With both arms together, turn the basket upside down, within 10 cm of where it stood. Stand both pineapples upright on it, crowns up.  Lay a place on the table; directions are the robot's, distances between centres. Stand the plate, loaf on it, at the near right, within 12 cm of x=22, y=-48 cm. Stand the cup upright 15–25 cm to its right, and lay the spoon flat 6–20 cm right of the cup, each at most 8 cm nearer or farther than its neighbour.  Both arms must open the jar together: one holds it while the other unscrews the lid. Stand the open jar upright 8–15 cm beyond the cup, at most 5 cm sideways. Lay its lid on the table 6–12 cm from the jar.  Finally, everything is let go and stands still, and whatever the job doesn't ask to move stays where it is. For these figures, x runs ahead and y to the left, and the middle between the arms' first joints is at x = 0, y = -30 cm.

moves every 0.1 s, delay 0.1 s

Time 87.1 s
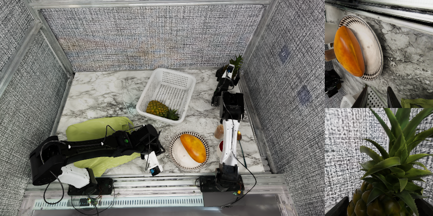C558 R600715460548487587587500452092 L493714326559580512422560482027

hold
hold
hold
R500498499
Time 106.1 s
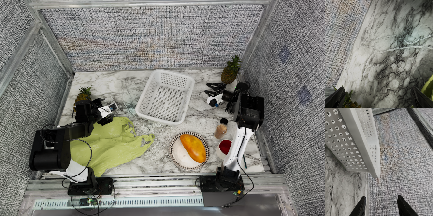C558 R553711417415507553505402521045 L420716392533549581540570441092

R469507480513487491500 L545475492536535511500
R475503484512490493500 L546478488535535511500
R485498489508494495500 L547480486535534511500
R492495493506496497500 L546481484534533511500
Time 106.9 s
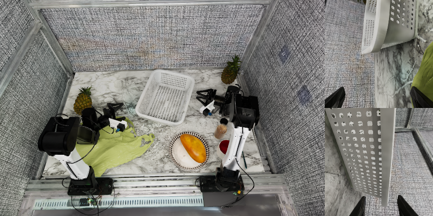C558 R542716411409509541493400505045 L442715384573523565497595470092

R498491498 L526489490519517505500
R499492499 L521490493516513504500
R499496499 L515490496512509503500
L511490499509506501500
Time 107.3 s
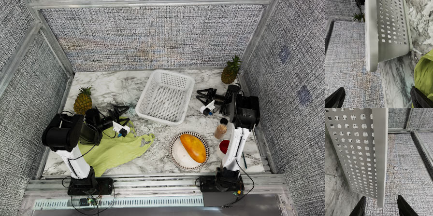C558 R542714410409508540493400504045 L449715380581519556488598483092

L508490501508504500500
L507490502507503500500
L507490502506503500500
L507491502505503500500
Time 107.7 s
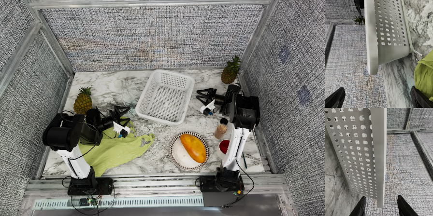C558 R542714410409508540493400505045 L450715380581519555487598486092

L506492502505503499500
L503493502504502499500
L502497501
hold
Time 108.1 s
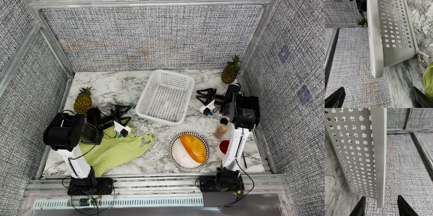C558 R542714410409508540493400505045 L451713380583516554487599491092

hold
hold
hold
R493500506501501499500 L506502505499499500460
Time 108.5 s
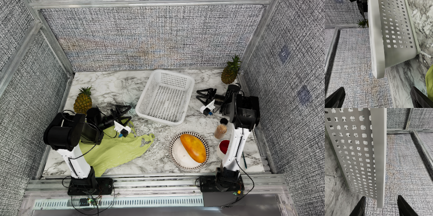C558 R542714410409508540493400505045 L451713380583515553487599492092

R485500510502502499500 L513502511499498500460
R480501513502502499500 L517503514499498500470
R480502515501503499500 L517504515499497500490
R486505516499504500500 L513504514498496500495
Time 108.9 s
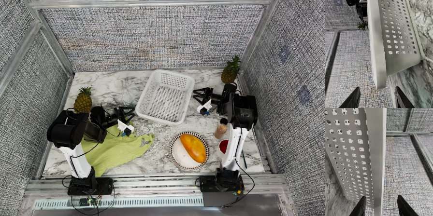C558 R536713411408508538492400502045 L457713383584515551487599493047

R490508515498504501500 L511504513498496500500
R493511513497504501500 L508502511498496500500
R494512511496503501500 L505503510498497500500
R497511509497503501500 L502503507498497500500
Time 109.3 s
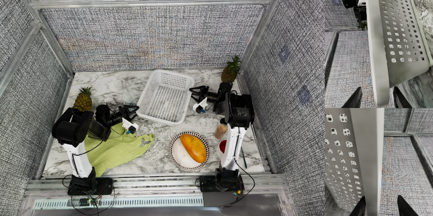C558 R531712413408508539492400501045 L461714385584515551486599493045

R499510507497503501500 L499504505498497500500
R500511505497502501500 L499503503498497500500
R500511505497502500500 L499503502498497500500
R500511505497502500500 L499502502498498500500
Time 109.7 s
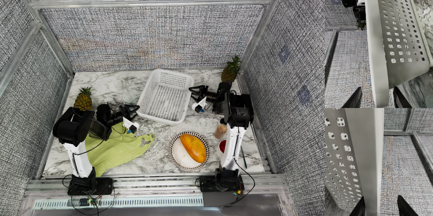C558 R531712414408508539492400501045 L462714386584515552486599493045

R500511505497502500500 L499502502498498500500
R500510504497501500500 L498502502
R501507502 L499502501
R502503502 L499502501
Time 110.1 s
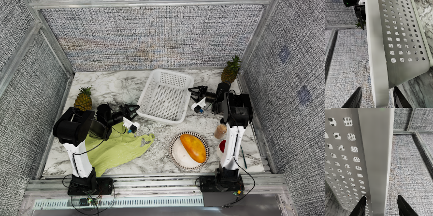C558 R530714415409508540492400503045 L462714387583516553487599492045

R502500501
hold
hold
hold
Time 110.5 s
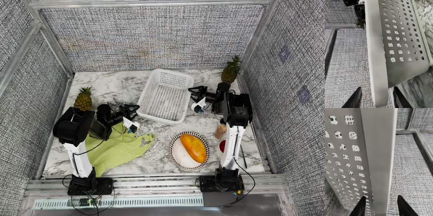C558 R530715415409509540492400504045 L461714387583516553487599491045

hold
hold
hold
R500499500501500500465 L500499500500500500466
R500500500501500500465 L500499500500500500466
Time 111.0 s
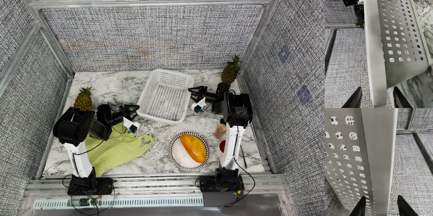C558 R530715415409509540492400505037 L461715387583517553486599490036

R500499500501500500481 L500498500501500499482
R500502498499500501494 L499496501501499498488
R500503498498500501494 L499496502501499499489
R499503498498500501494 L499496502501499499489
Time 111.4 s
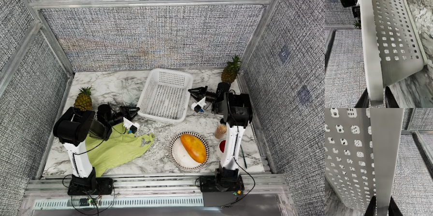C558 R530714416409508540492400502017 L462716386583517552486598490022

R499503498498500501504 L499496501
R500503498 L499496501
R500504498 L499496501
R500504498 L499496501
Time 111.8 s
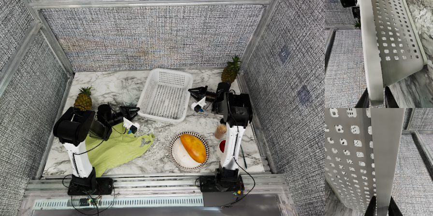C558 R530713416409508541492400502017 L462716386584517552486598490021

R499504498 L500496501
R500504498 L500496501
R499504498 L500496501
R500504498 L500496501
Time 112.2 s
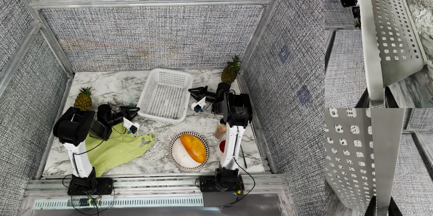C558 R530713416409508541493400502017 L462716386584517552486598490021

R499504498 L500496501
R500504498 L500496501
R500504498 L500496501
R500504498 L500497501
R499504498 L500497501
R499503498 L499497501
R500503499 L500497501
R500503499 L500497501
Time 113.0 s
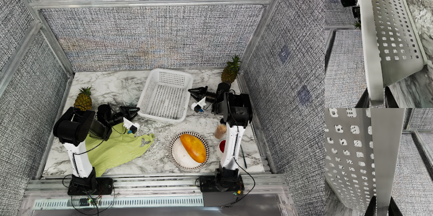C558 R530714416409507541493400502017 L462716386584517552486599490021

R500502499 L500497501
R500502499 L499497501
R500502499 L500497501
R499502499 L500498501
R499502499
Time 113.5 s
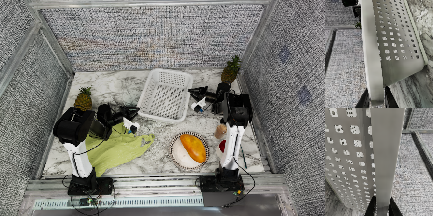C558 R530714416409507541493400502017 L462715386584517552486599490021

R500502499
R500498499496500500500 L500495500497500500490
R499493498492500500500 L499491499493499499490
R499484497488500501500 L499482499489499498490
R498476497485500501500 L498476498485498497490
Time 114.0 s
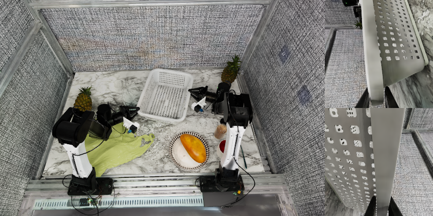C558 R531713415409508541493400505017 L462714386584517552487598488021

R498469498483501502500 L498471499482498496490
R497463498483501502500 L498470501480498495490
R495456498483501502500 L497473501476499495493
R493449498484500502500 L496477499473500495494
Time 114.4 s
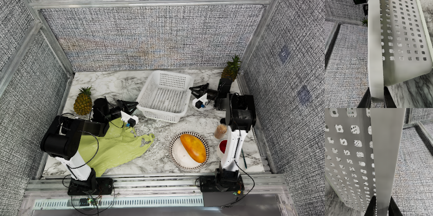C558 R531708414410514540495403525017 L462700386583517553496597476017

R492443498482500502500 L495477498470501495494
R491437498482500502500 L494475498468501495504
R491435497480501503500 L495473498467501493500
R492434495479501503500 L495472498467502493500
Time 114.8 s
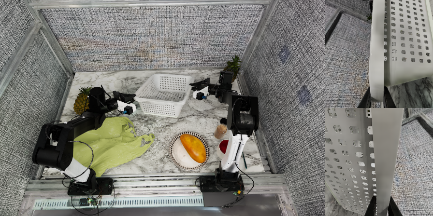C558 R530699414409522537498412547016 L460688390583521552506588454016

R492436494477502504500 L495477498465502492500
R492437494476502505500 L495480498464503492500
R493440493475503505500 L495487498463503492500
R495444493474504505500 L496493499462504492500
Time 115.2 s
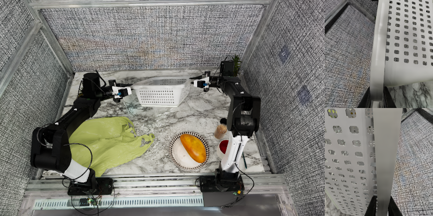C558 R529688415409528532501426568016 L458673394584525549517573434017

R496454494472505506500 L498504502461504492500
R496465494469505506500 L499512502461504493500
R496474495468505507500 L500519502461504493500
R497476495468505507500 L500519502462504494500
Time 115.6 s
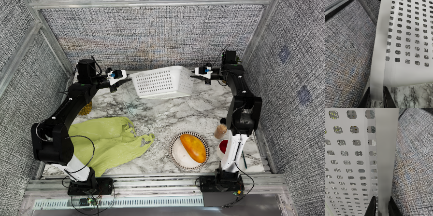C558 R529678415409532528507446584016 L456665399586528543526550417017

R497477494468506507500 L501520502464505494500
R497477494468506507500 L502520502466505494500
R498480493468507507500 L503523502466505494500
R498482493467507508500 L503527502466504494500
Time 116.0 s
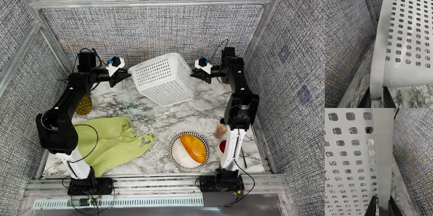C558 R530679416410537522512473596017 L456664405588532536530522407017

R498484492467508509500 L503531502466504494500
R499485493467508510500 L503535502465504494500
R499487493466509511500 L504538502465504494500
R499487495466510512500 L505542501464504494500
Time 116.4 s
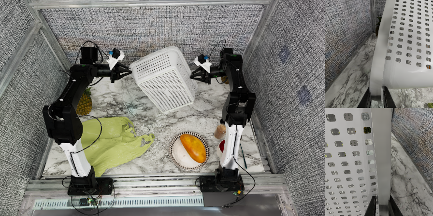C558 R530684416410541516518502598017 L456667412589534530533496406017

R498489495466511512500 L505546499463503494500
R499489497466511512500 L505549498462503494500
R499492499467512512490 L505552497462502495500
R500496500466513512490 L505555497461502495500
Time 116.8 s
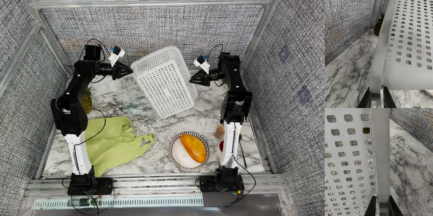C558 R530690416410543509524531592017 L455674418591534524534470411017

R501503500465513511490 L506560495459501496500
R501509502464514511490 L507563495458501496490
R502514503464514510490 L508565493458500496490
R502515504464515509490 L509563492460500496504
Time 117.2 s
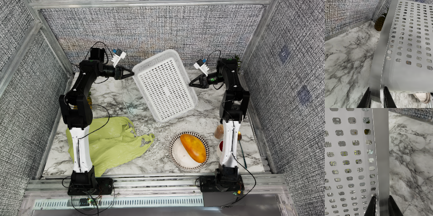C558 R530700415409542504529557577017 L455686424592535517536443426017

R501516505466515508490 L508559491463499497500
R499517505467515508490 L508555492466499497490
R499517507471514507490 L508552490469499497490
R499518508473513506490 L508550490470499497490
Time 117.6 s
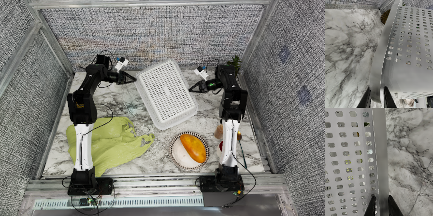C558 R531711414408540501534578552018 L456703426592537511537421451017

R499518509475512505490 L508548489473499497490
R499518508477512504490 L508546489475499497490
R499517508479511503490 L508543487478500497490
R499516509481510502490 L508542487480500497490
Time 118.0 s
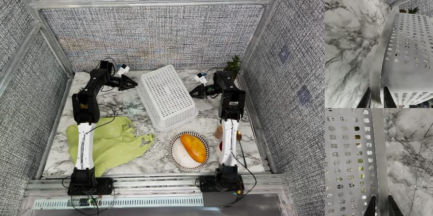C558 R531722414407537500535589528018 L456715428592538509539411475017

R500515510484509501490 L508542486482501497490
R500515509485508501490 L508541484483501497490
R501513508487507500490 L508539482485503497490
R501511508489506500490 L508537481487503497490
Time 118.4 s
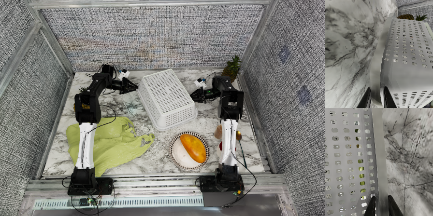C558 R531730414406535500535593511018 L455724429592538509539408492017

R501507507491505499490 L509532481490504497504
R501503507493505499490 L509527480491505497500
R501497507495504499490 L509521480494506497490
R501495507497503499490 L509519480496507497490
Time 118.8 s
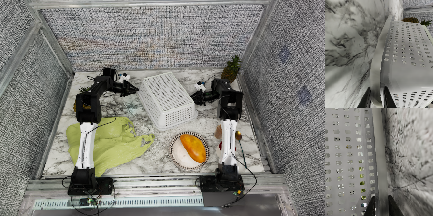C558 R531735414406535500535594502018 L455729429592539509539408501017

R501495507497503499490 L509519479496507497504
R501495506498503499490 L509520478496508497500
R501496506498502499490 L509520478496508497500
R501496506498502499490 L509520478496508497490
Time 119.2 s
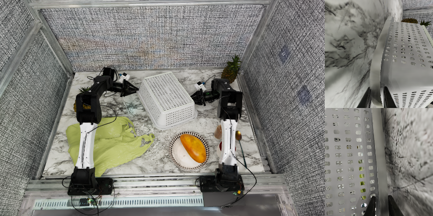C558 R531735414406535501535594502018 L455729430592538510538408501017

R501495506498502499490 L508519477496507498490
R501495506498502499490 L508516478496507498504
R501495506498502499490 L508513479496507499500
R501495506 L508510481497506500500
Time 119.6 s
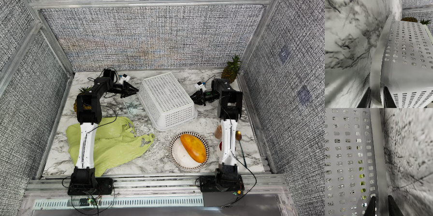C558 R531735415406535501535594500018 L455731429593536508536407501017

R500495506 L508507483497505500490
R499495505 L508503485498505501490
R498495504 L507502486498504501504
R498495504 L507501487498504501500
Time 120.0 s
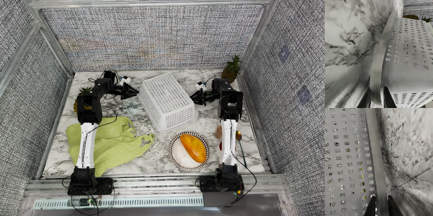C558 R532735415406535501535594497018 L455733428593536506536407502017

R498495504 L507501488499504501500
R498495504 L507501488499504501490
R499495502502500499515 L504500495500502501515
R500495500502500499515 L500500501500500501516
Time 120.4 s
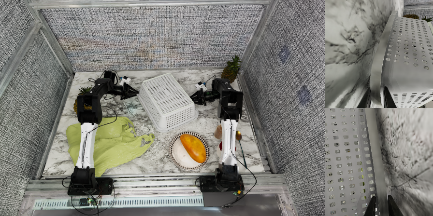C558 R532735415406535501535593496018 L455734427593536506536407502018

R500495498502499499512 L500500500498500500512
R500495496503498499500 L495498500497498500500
R507494495503498499500 L484494499496498500500
R515493493501498499500 L476492497495498500500
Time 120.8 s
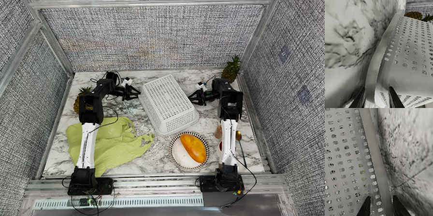C558 R532735415406535501535593493031 L458735426593537504536407502031

R526488494503498499500 L465486498497498500500
R535483498508499499500 L455482499500498500500
R540473501511500498500 L450472501505497500500
R537465501514501497500 L448464502508496499500
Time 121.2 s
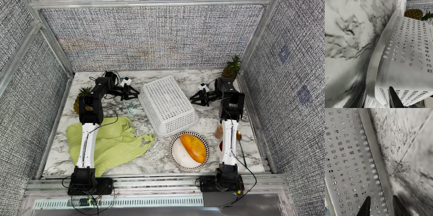C558 R538733414406535500535593486031 L454734425593537502537407501031

R527465501514500497500 L456463501509497499500
R519466500514499497500 L466457501511498499500
R512468502515498496500 L477457502510499499500
R507469504517497496500 L482459503509499499500
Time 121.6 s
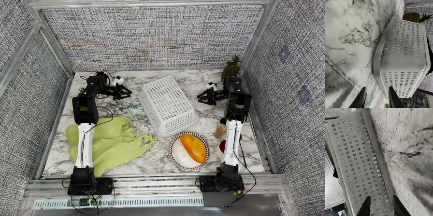C558 R546730413406535504534593483031 L444732425592538506538407498031

R506470505517497496500 L485462503507498499500
R506471505517497496500 L485465503505498499500
R505473504517497496500 L486467503504497499500
R506473505517497496500 L485468503504497499500
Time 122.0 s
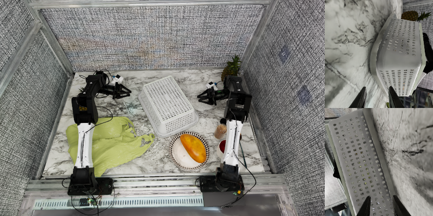C558 R546729413406535504534593483031 L444730425592538506538408494031

R505475504515497496500 L486472503504497499500
R504484504512498497500 L488481502502498499500
R503494502508498498500 L494494500
R501501501504499499500 L500505498
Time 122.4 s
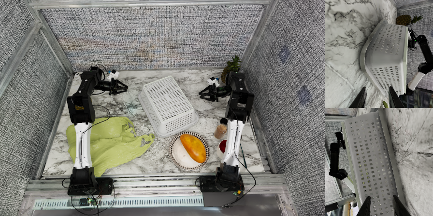C558 R547722414407537507536593495031 L440720427592537510538408490031

R500503501 L503509498
R500503501 L503509499
R500503500 L503509500
R499502500 L502509500
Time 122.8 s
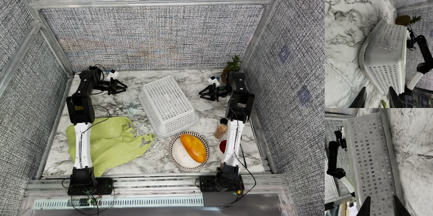C558 R548722415408537507537593498031 L439720426593537510537408491031

R500502500 L501509500
R499502499 L500508501
R499502499 L500505501
L500502501
